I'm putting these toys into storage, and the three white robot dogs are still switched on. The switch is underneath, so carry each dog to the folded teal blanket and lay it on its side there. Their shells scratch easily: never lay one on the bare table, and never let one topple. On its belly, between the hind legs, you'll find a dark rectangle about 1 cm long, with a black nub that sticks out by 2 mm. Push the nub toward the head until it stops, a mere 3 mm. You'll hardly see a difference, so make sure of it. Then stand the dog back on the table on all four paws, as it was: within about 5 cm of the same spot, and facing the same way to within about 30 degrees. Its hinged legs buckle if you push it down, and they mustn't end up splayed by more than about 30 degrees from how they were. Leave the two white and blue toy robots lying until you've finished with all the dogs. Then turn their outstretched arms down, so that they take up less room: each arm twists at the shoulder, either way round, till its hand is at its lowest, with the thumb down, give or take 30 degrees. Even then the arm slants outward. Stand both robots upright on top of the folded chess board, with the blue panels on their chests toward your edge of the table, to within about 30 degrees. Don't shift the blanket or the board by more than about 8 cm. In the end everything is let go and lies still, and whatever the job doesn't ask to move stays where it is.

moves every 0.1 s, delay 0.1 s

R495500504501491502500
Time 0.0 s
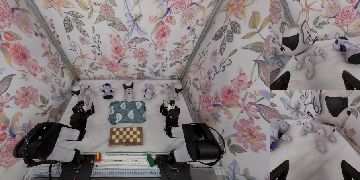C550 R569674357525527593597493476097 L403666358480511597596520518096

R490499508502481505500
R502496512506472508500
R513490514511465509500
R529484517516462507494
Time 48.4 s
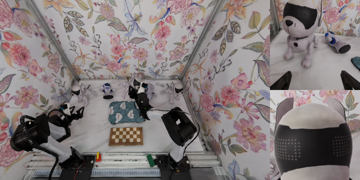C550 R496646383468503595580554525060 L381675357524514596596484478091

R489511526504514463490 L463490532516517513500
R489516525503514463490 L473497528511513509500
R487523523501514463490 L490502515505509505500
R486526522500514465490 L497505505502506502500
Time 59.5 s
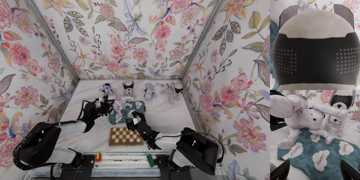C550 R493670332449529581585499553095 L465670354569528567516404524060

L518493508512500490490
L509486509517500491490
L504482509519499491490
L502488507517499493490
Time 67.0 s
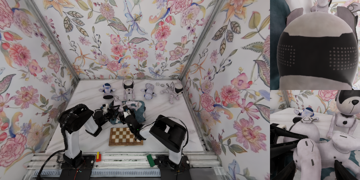C550 R479677346457529586589499545077 L470683355571514569508401512059

R501501499500500500514
R496501496 L502500499
R496501497 L502500499
R496501496 L502500499
R497500494
R498500492
R501497486
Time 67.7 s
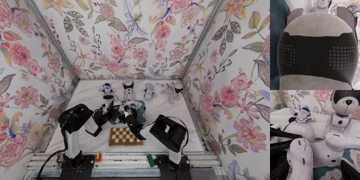C550 R480677347460529587591498542095 L469683355570514570508401512059

R502493482
R502488483
R498483485502498503500
R496484490502499504500
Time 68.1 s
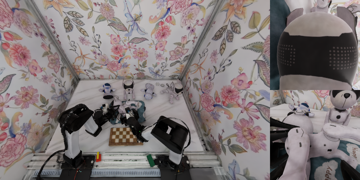C550 R483678343461531587591496542095 L469683355570514570508401512059

R496488493501499503500
R495491494
R495491494500498503500
R494490494501498503500
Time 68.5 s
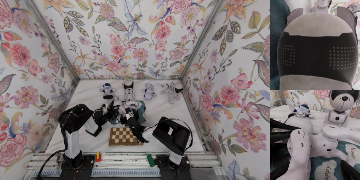C550 R484678343461531587591496542095 L469683355570514570508401512059

R494490494501498504500
R495491495501498503500
R497495497
R498497499
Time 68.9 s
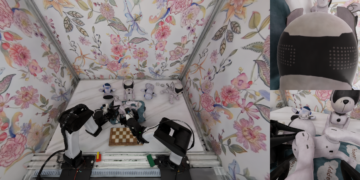C550 R483676342460530587590497543095 L470683355571514569508401512059

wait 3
R498500502
R496501504
R494501508
R491502512
R490502514
R490505514
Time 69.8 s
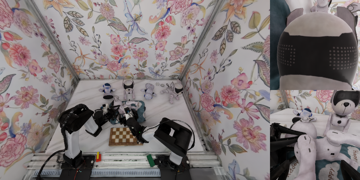C550 R480674343458528586590499544095 L470683355571514569508401512059

R494508513
R496508512
R497508511
R497508510
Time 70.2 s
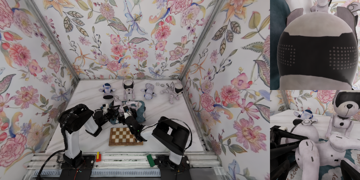C550 R479674344458528586590500544095 L470683355571514569508401512059

R498508509
R499508508
R499508507
R499508507
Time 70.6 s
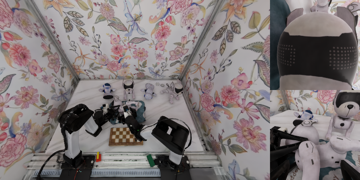C550 R479674345458528586590500544095 L470683355571514569508401512059

R499508507
R500507505
R500505503
R500502501
